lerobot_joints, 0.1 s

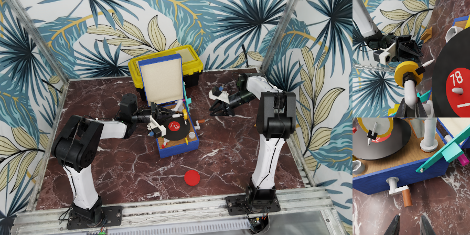R joints -5 122 93 -71 -54 -94, 382 -200 110, -4 81 -58, 99 -5 -14, 28. L joints -24 111 55 43 60 89, 353 -17 157, 7 -99 -11, -24 9 -97, 13. Camera -139 -7 882, 55 -3 -84, -8 -100 -1
{"right_j1.pos": -5.0, "right_j2.pos": 121.6, "right_j3.pos": 92.8, "right_j4.pos": -71.2, "right_j5.pos": -53.6, "right_j6.pos": -93.8, "right_grip.pos": 29, "left_j1.pos": -24.5, "left_j2.pos": 111.5, "left_j3.pos": 54.8, "left_j4.pos": 43.2, "left_j5.pos": 60.2, "left_j6.pos": 89.5, "left_grip.pos": 13}

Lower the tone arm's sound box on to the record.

{"right_j1.pos": -5.0, "right_j2.pos": 121.6, "right_j3.pos": 92.8, "right_j4.pos": -71.2, "right_j5.pos": -53.6, "right_j6.pos": -93.8, "right_grip.pos": 29, "left_j1.pos": -25.2, "left_j2.pos": 109.5, "left_j3.pos": 52.5, "left_j4.pos": 42.4, "left_j5.pos": 57.4, "left_j6.pos": 97.4, "left_grip.pos": 0}
